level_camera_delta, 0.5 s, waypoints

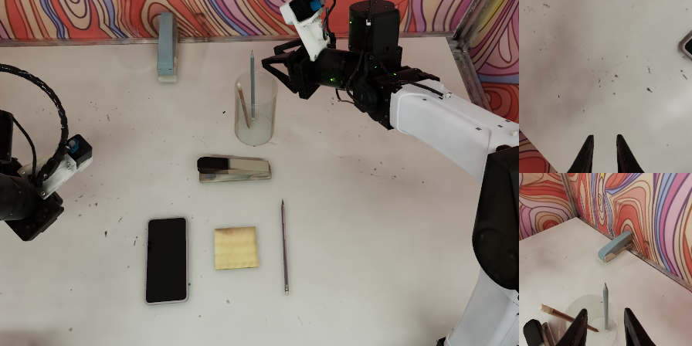R 48 528 501, -78 37 51, 58 10 81, 35. L -307 602 262, -1 93 37, 71 27 -65, 21. Camera 723, 3 88 47, 100 -4 0

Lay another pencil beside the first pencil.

R500499501500500500499 L498490509505500500501
